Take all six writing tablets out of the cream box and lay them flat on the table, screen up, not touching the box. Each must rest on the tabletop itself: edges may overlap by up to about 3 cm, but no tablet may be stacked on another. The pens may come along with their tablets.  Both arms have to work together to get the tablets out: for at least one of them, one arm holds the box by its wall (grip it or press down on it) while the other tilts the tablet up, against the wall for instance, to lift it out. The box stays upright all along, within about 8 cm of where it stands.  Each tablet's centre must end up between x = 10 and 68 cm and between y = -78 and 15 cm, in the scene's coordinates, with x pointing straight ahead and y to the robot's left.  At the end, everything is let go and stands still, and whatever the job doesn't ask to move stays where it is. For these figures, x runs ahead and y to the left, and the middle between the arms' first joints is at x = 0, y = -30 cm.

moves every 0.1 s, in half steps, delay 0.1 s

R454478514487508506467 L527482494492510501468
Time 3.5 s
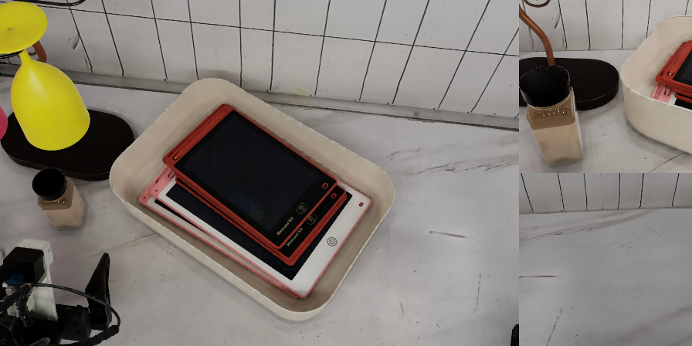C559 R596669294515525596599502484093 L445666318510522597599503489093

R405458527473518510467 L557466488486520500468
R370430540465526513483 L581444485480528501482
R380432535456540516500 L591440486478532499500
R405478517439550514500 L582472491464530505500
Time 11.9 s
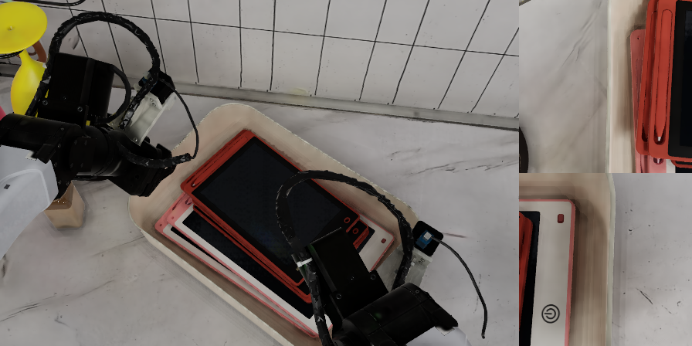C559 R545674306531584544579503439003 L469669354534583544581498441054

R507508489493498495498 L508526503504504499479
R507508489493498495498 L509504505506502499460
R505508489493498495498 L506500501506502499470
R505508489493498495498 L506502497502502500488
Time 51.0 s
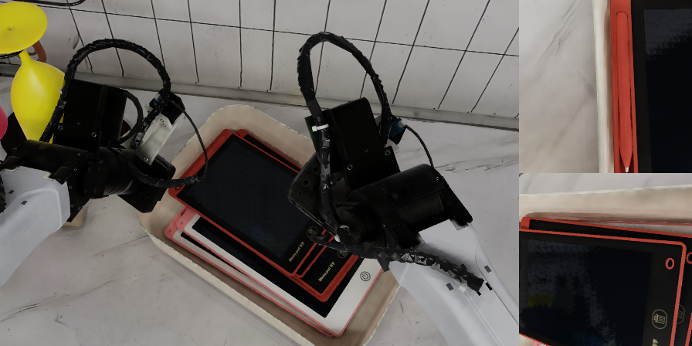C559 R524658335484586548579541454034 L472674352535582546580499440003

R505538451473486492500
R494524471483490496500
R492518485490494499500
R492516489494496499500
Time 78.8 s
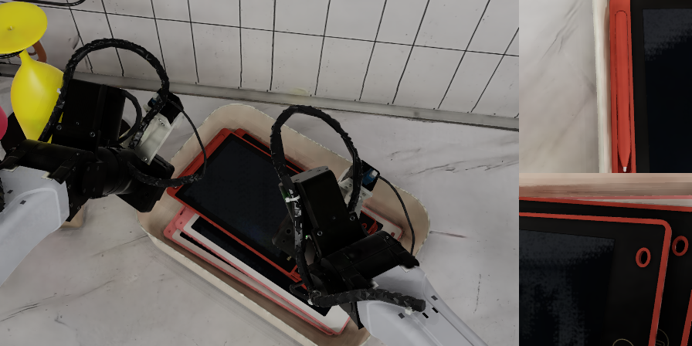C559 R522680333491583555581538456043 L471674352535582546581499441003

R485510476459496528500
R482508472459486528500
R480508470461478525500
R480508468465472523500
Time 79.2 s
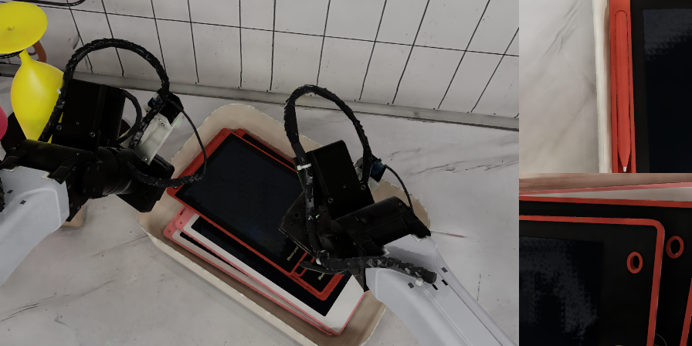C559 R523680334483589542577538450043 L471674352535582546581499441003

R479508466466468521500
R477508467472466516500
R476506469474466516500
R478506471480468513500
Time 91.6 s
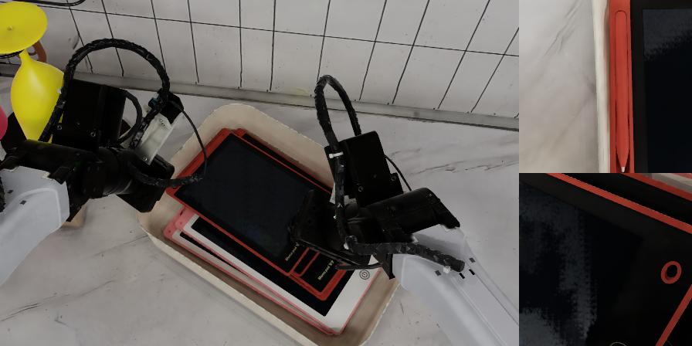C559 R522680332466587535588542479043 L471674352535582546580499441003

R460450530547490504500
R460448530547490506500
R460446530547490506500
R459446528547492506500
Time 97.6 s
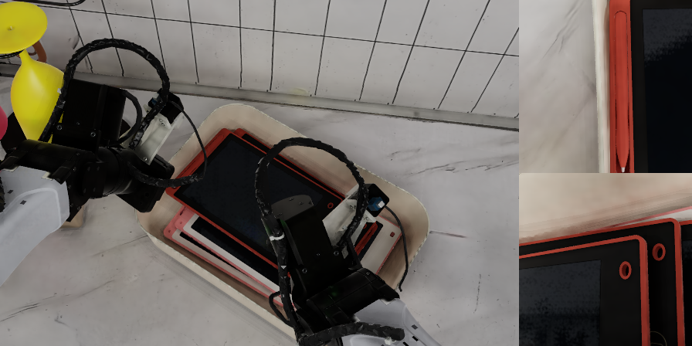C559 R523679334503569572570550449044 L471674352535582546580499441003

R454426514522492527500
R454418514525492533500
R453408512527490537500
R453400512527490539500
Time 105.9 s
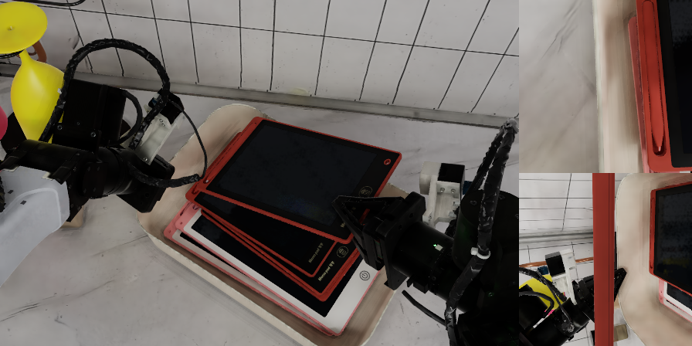C559 R528644325434535567526594477005 L471674352535582546580499441003

R627438471509540507496
R656442491509548505496
R672454501505554503496
R678466500501554504496
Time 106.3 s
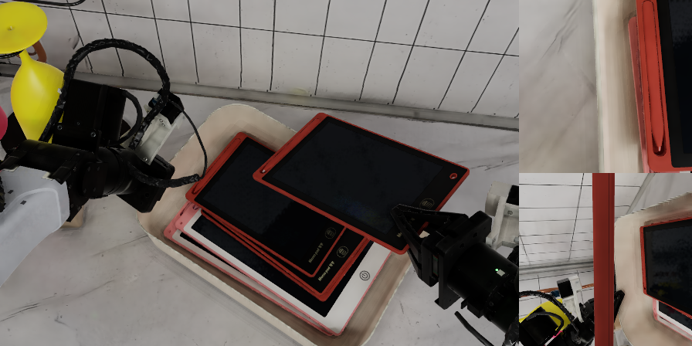C559 R543640320445534577522594475005 L471674352535582546580499441003

R677476498497554505496
R675482492496552503496
R672480491496552503496
R671474493496552503496
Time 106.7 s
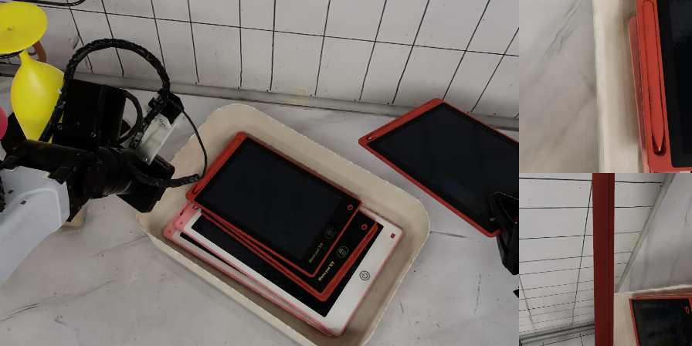C559 R575640324472536589515593467005 L471674352535582546580499441003

R671466495498552502496
R672460501502552502496
R672470505500552502496
R664500504496550503496
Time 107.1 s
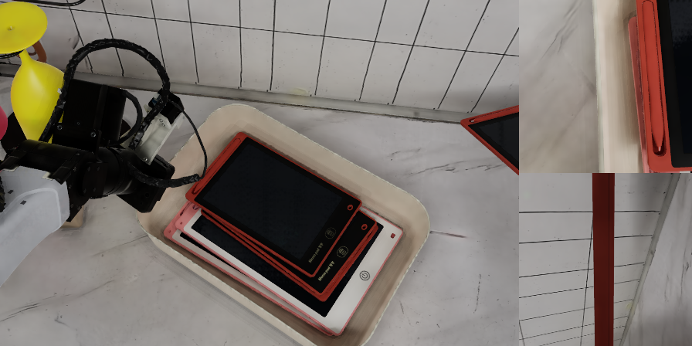C559 R601637325496538593508592463005 L471674352535582546580499441003

R654520503493548505496
R626558505491542505496
R606586510489538506496
R582598511490530503496
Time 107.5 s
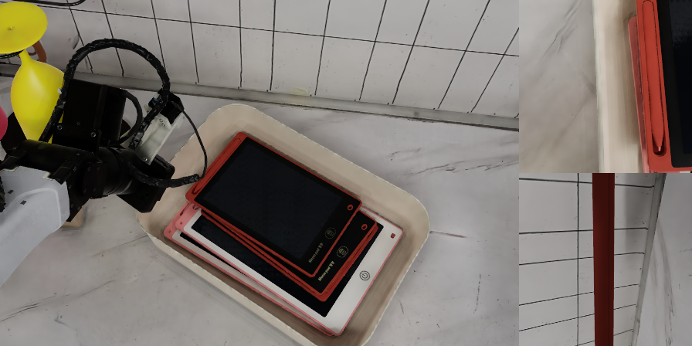C559 R623646328516544588500590455005 L471674352535582546580499441003

R570592513494526503496
R552560511502518500496
R540534511506514499496
R532514500506512499496
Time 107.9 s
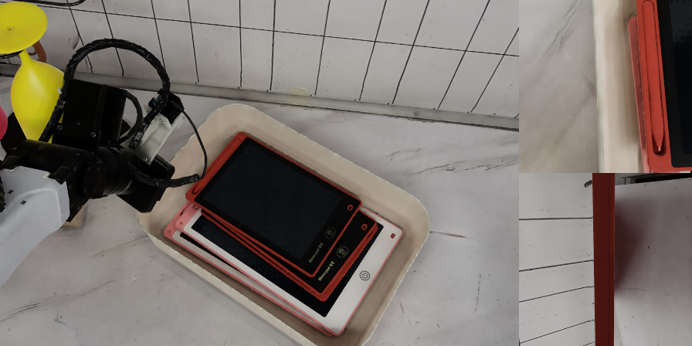C559 R630665331523552583495585448005 L471674352535582546580499441003

R525506493502512502496
R522502485501510504496
R520500483499510504496
R518500483499508506496
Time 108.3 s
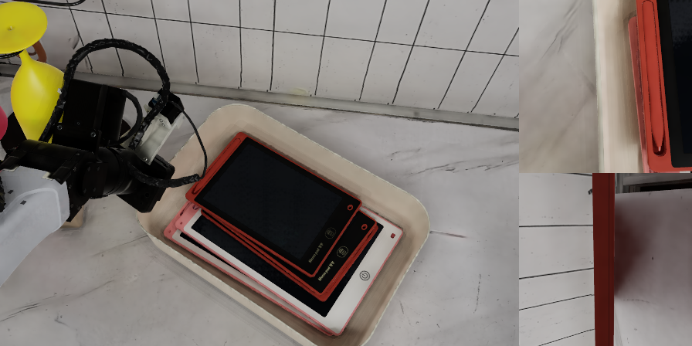C559 R631666332525550583496586450005 L471674352535582546580499441003

R518502483499508506496
R516502486499508504496
R512502486499506504496
R503502490
R499502492
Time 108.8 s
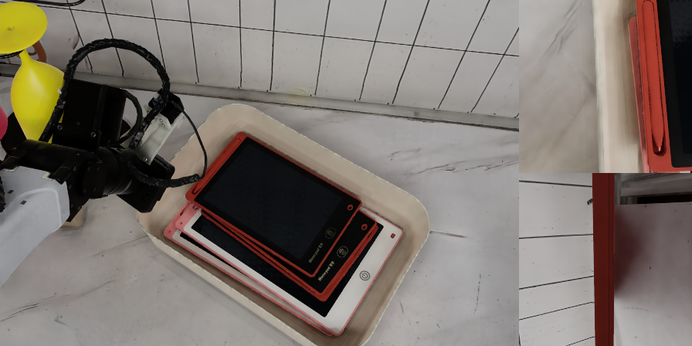C559 R634666331527549583493587450005 L471674352535582546580499441003

R497502492
R497502492
R497502492
R497502492
R497502494
R497502496
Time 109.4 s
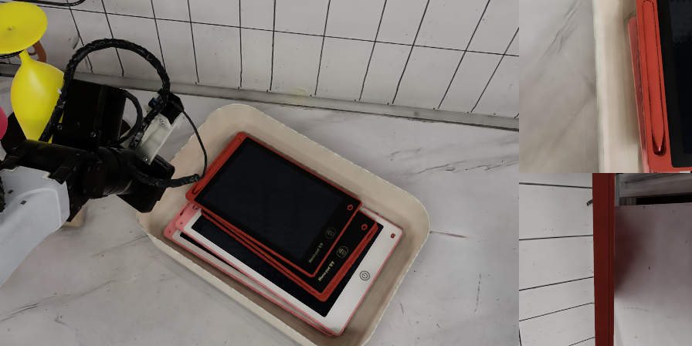C559 R634666331527550583493587450005 L471674352535582546580499441003

R498504498
R498504498
R498504498
R498504498
R498504498
R498504500
R498504500
R498504500
R498504500
R488504502
R478504503
R470504502
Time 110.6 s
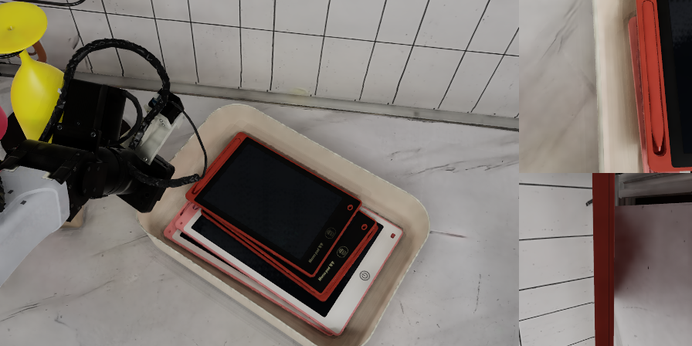C559 R634666330527550582492586450005 L471674352535582546580499441003

R464504505
R469498512498500500532
R476494519496498503532
R484506514496498501522
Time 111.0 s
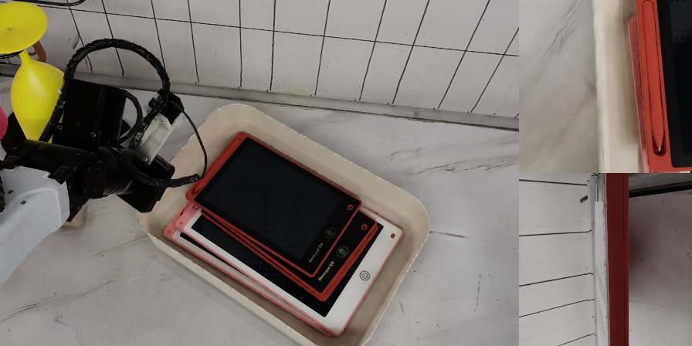C559 R631667330528551581492585449013 L471674352535582546580499441003

R494506517500498498500
R498516518499498496500
R498534516495498497500
R498550516492498497500
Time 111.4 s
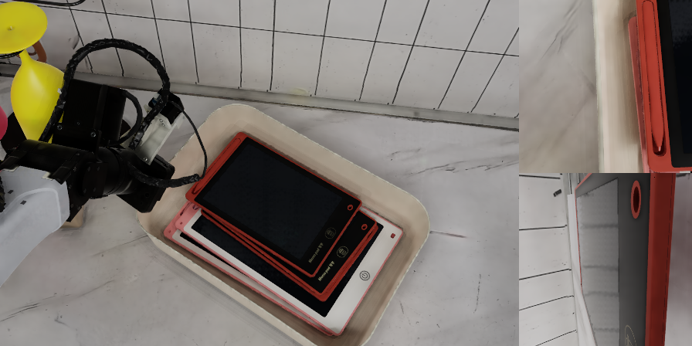C559 R629671328526558577489581442035 L471674352535582546580499441003

R498560516487496496500
R499552520481496496500
R500538526477494495500
R500516526475494495500
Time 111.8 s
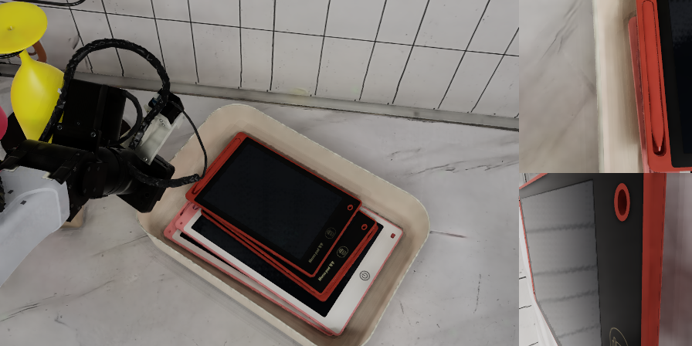C559 R628683325524569568485572433035 L471674352535582546580499441003

R499510520471494496500
R494510483469494496500
R489518451467494498500
R487518435475494497500
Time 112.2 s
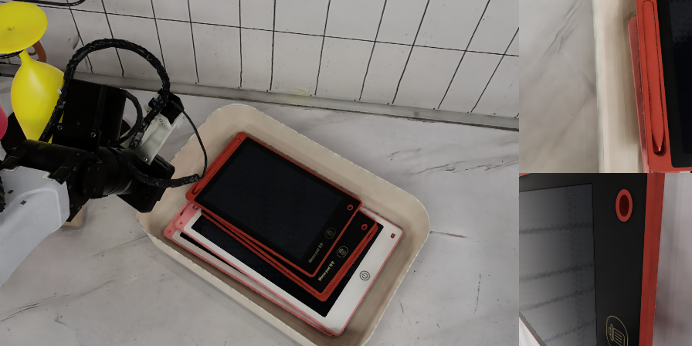C559 R628684324523578558485562423035 L471674352535582546580499441003

R490498439487494496500
R497472462499494492500
R504464481505496491500
R508410497507496491500
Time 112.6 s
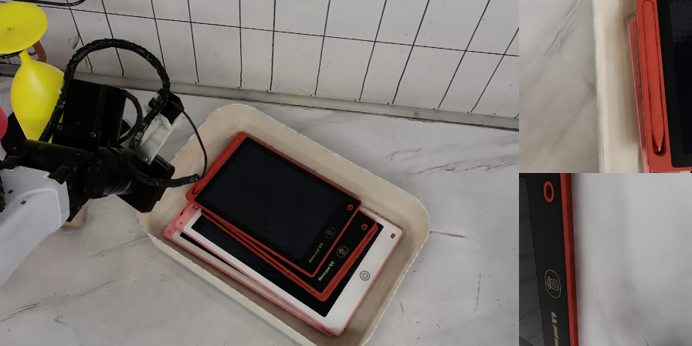C559 R625687313520585549485552416035 L471674352535582546580499441003

R508362501509496491500
R485340510507486489508
R463336521508476487508
R411386526500460488505
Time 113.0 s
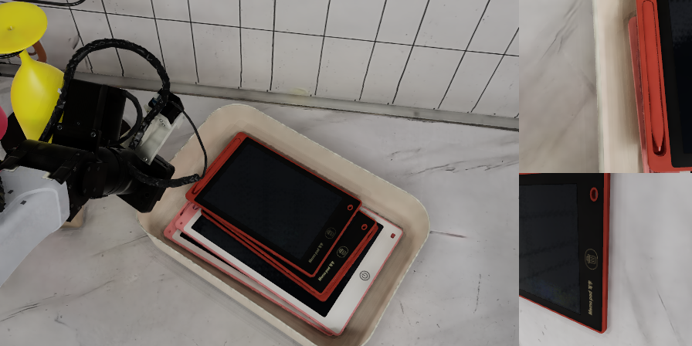C559 R624670311521584550487553416041 L471674352535582546580499441003

R361440529492444487500
R331470533488434487500
R329472537490432485500
R338458542494432485500
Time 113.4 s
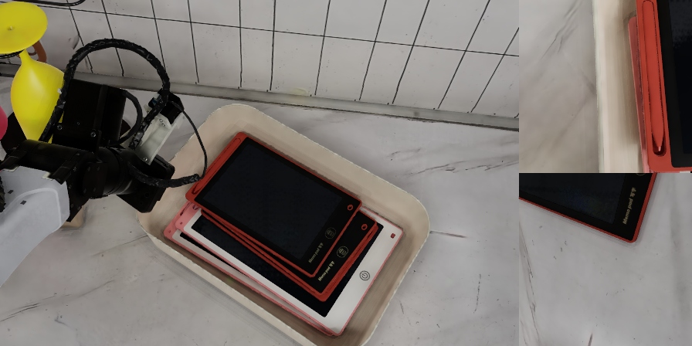C559 R603661314511586550511549413043 L471674352535582546580499441003

R339454548498432484500
R337470548494432487500
R335490545490432485500
R334510539486434488500
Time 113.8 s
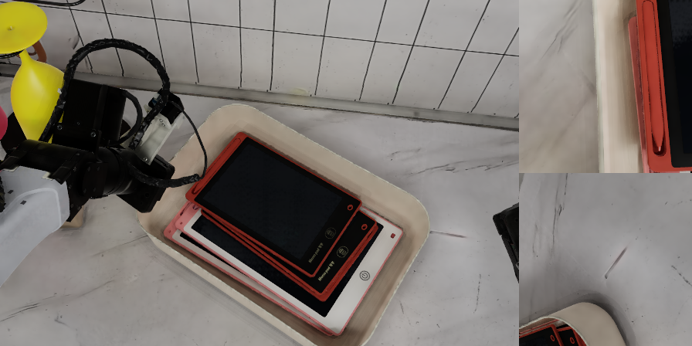C559 R580653318501586551538546420043 L471674352535582546580499441003

R333522535488436487500
R333534531488438489500
R331544531490440489500
R329550531491442491500
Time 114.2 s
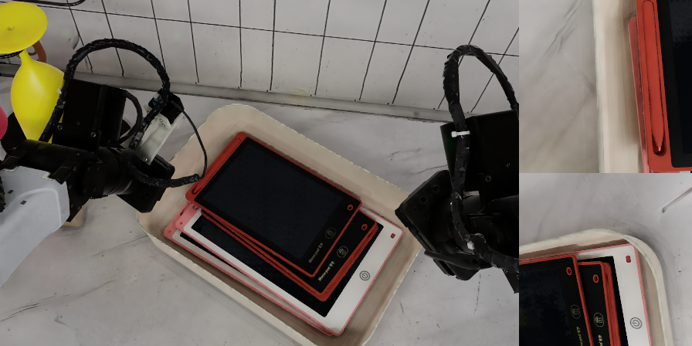C559 R551655324491590542567537435043 L471674352535582546580499441003

R329554531491444491500
R382540522493460495500
R437528511496474499500
R482518498496486499500
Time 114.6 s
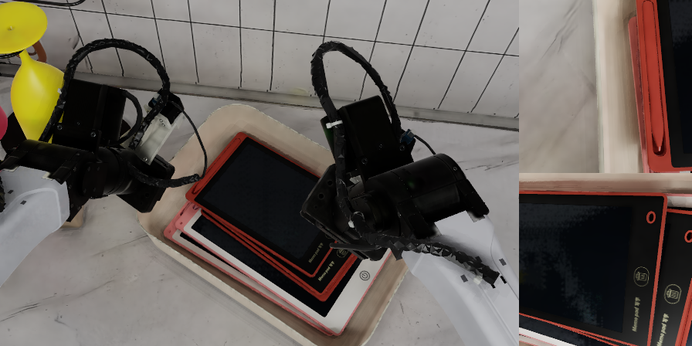C559 R527661327485593535582532452043 L471674352535582546580499441003

R495504511502492502500
R492502515504494501500
R488500518506494503500
R488500516506494503500
